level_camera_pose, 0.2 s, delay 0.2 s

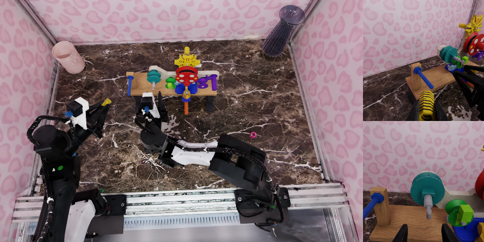R -97 676 342, -3 0 100, 100 -6 3, 40. L -247 632 283, 53 9 84, 84 -1 -54, 17. Camera 879, 0 94 34, 100 0 0
R476669336497500600600494503040 L438658321553509584584499446017

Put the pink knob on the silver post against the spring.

R488665325499506600600498501050 L438658321553509584585499447000
